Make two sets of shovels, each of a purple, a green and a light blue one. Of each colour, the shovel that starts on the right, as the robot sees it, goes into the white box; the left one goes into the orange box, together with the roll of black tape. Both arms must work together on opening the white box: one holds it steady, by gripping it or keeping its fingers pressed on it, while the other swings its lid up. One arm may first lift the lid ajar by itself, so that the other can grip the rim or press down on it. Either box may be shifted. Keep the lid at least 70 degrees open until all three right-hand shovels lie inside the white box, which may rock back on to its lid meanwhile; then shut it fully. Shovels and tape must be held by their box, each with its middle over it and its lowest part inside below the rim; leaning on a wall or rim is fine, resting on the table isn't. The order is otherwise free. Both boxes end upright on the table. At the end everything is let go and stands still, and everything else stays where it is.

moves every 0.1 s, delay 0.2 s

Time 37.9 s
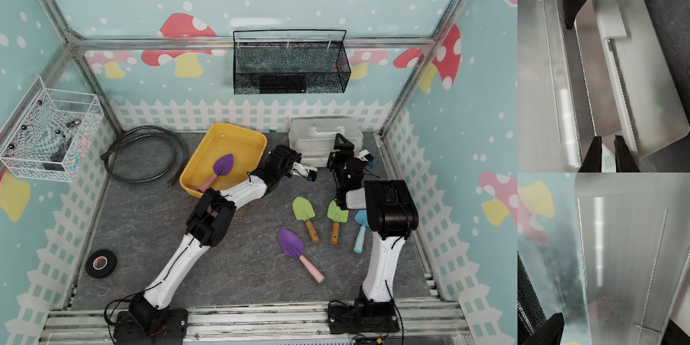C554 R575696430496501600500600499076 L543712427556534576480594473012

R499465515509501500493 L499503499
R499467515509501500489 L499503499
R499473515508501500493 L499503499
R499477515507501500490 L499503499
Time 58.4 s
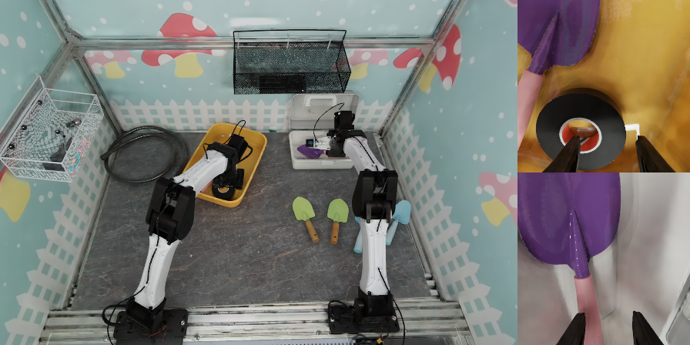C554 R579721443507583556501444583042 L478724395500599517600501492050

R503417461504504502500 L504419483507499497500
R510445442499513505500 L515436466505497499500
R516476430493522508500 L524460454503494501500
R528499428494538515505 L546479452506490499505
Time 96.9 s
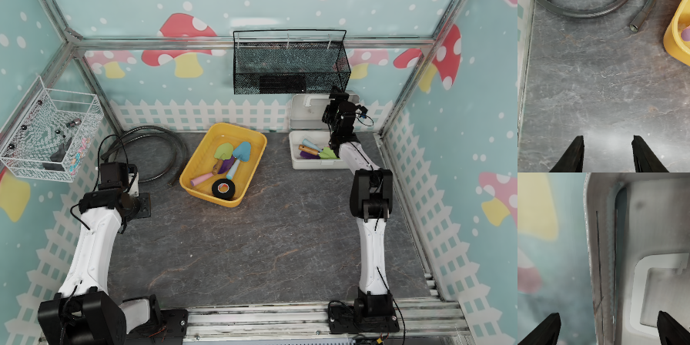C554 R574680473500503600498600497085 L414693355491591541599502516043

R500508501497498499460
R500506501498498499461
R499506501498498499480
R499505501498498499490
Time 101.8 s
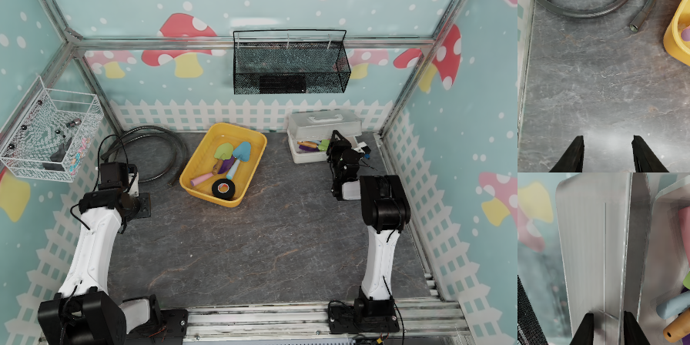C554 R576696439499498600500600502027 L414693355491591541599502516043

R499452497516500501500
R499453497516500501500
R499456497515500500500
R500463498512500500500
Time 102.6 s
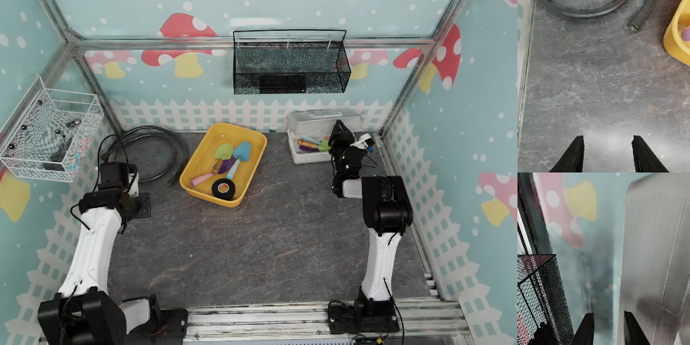C554 R575678438499478598499598522027 L414693355491591541599502516043

R501521502493500500500
R501521502494500500500
R501520502494500500500
R501518502495500500500
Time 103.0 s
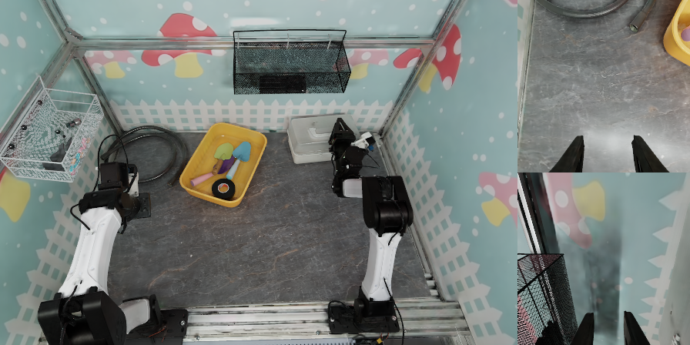C554 R575679438499479598499598521027 L414693355491591541599502516043

R501517501495500500500
R501514501496500500500
R501509500
R501503500
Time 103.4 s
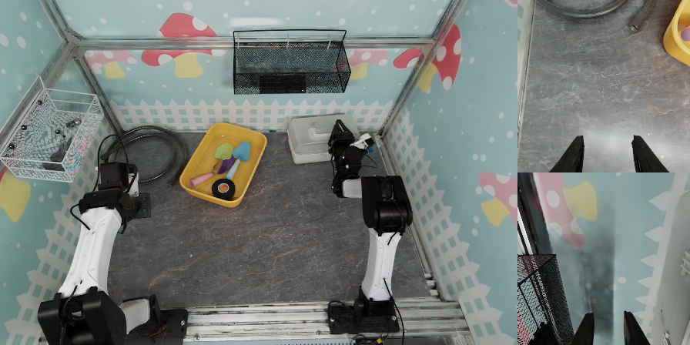C554 R575682438499483598499598517027 L414693355491591541599502516043

hold
hold
hold
R500499493
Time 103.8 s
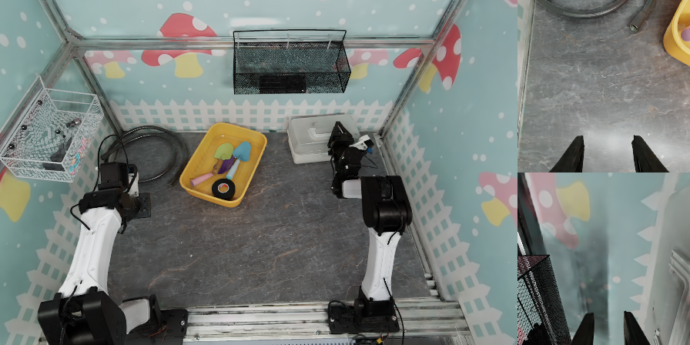C554 R575683438499484599500599516027 L414693355491591541599502516043

R500499487
R501497470
R501486457504500500500
R501479449504500500508
R501473448503499500508
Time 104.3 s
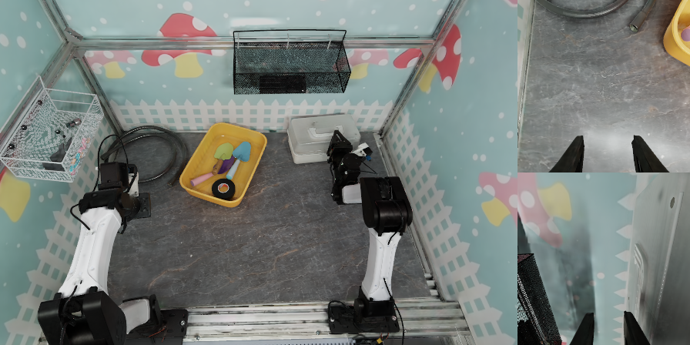C554 R575694431499494600500600506027 L414693355491591541599502516043

R501483453497499500523
R500497458491498500519
R499503471490498500517
R499507480490498501508
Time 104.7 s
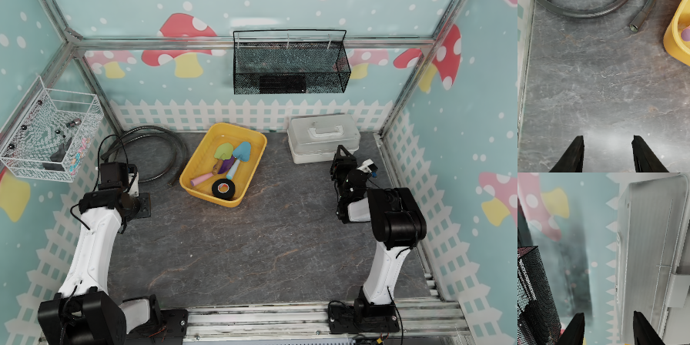C554 R576694414499501600500600499052 L414693355491591541599502516043

R498502491494498501500
R498497495497498500500
R498490499
R499487499
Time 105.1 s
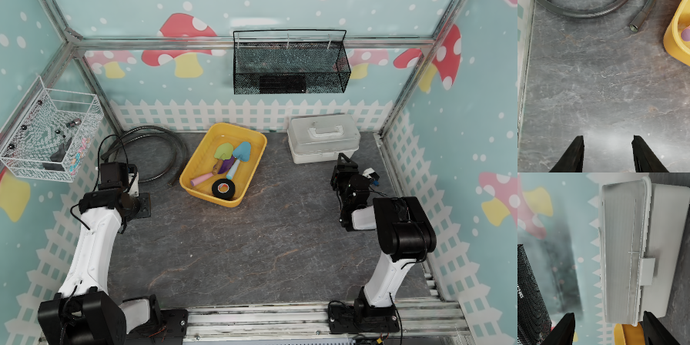C554 R575699409498512599500599488060 L414693355491591541599502516043

R499485499504499500500
R499484500504499500500
R499485500504500500500
R500489500
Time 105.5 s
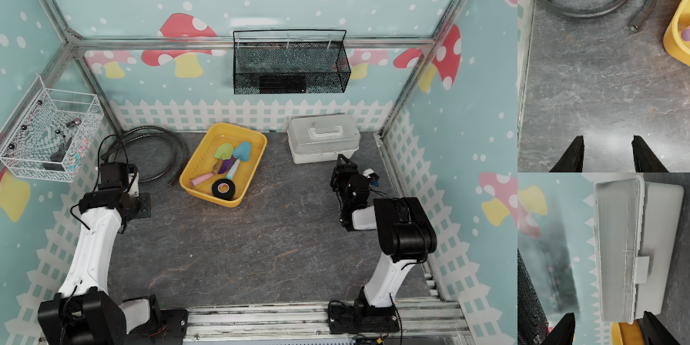C554 R575698409497512599500599488060 L414693355491591541599502516043

R500495500
hold
hold
hold
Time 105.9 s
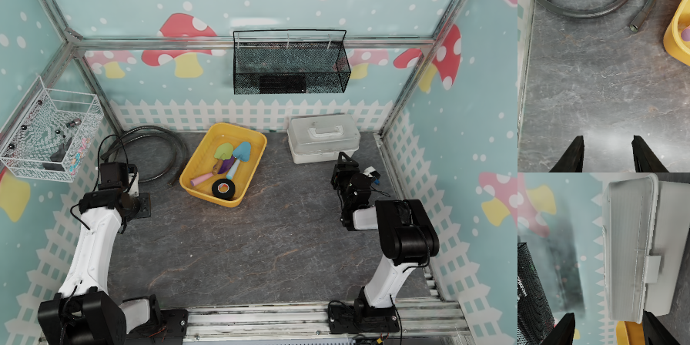C554 R575695409497510599500600490060 L414693355491591541599502516043

hold
hold
hold
hold
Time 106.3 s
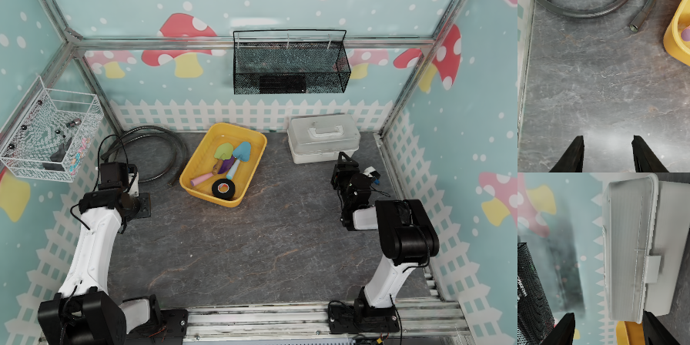C554 R575695409497510599500600490060 L414693355491591541599502516043

hold
hold
hold
hold
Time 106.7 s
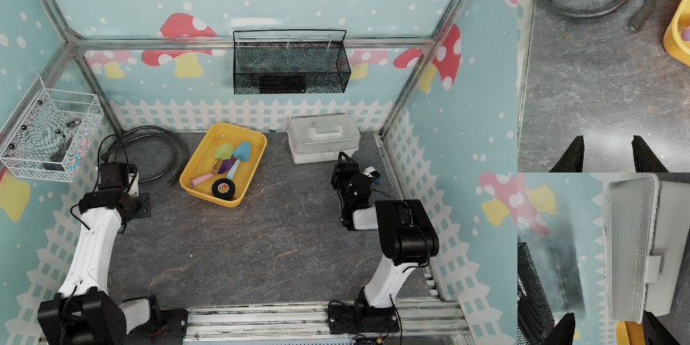C554 R575695409497510599500600490060 L414693355491591541599502516043

hold
hold
hold
hold
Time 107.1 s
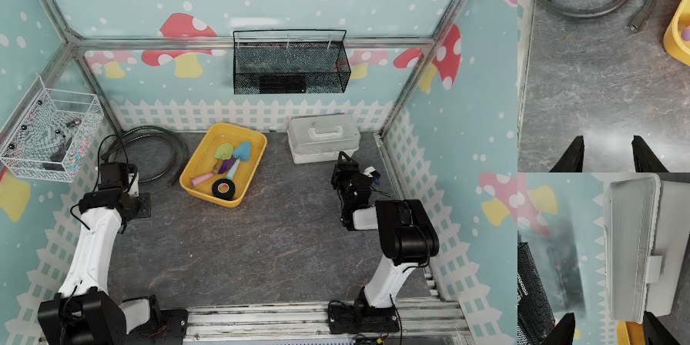C554 R575695409497509600500600491060 L414693355491591541599502516043

done
